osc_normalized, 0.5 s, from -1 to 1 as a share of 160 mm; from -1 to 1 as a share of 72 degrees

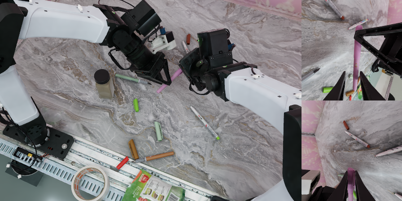R 337 -22 84, 47 47 -75, -27 -73 -63, 16. L 267 23 83, -2 -66 -75, -22 -73 65, 30. Camera -84 -78 703, 40 16 -90, 38 -93 0

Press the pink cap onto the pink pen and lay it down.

[-0.034, -0.161, -0.036, -0.033, 0.036, -0.061, 1.00, -0.056, 0.264, 0.116, 0.162, 0.112, 0.137, 0.20]
